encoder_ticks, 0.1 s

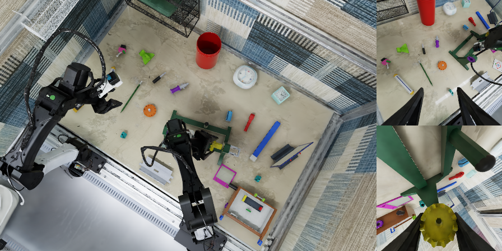R joints 47 112 80 -66 51 -39, 323 -148 108, 51 -59 -62, 84 19 51, 57. L joints 3 64 69 -64 24 24, 263 248 243, 47 -38 -79, -50 -86 12, 61. Camera 163 -126 1189, 16 9 -98, 53 -85 0
2588,3324,2954,1302,2634,1604,57,2080,2775,2828,1318,2325,2324,61

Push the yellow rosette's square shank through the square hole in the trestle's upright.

2581,3309,2936,1316,2634,1583,15,2080,2775,2828,1318,2325,2324,60
